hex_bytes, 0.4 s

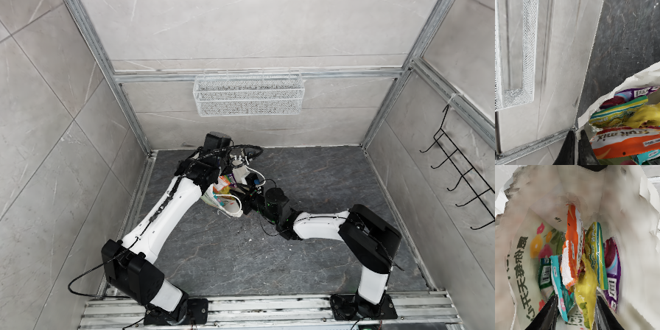R -47 696 464, -78 10 62, 63 10 77, 36. L -88 580 531, 6 58 81, 23 79 -57, 3. Camera 903, -1 77 64, 100 1 0

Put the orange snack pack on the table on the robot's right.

7CA7F88F58068398299BE8018037FC7F7803802FFF
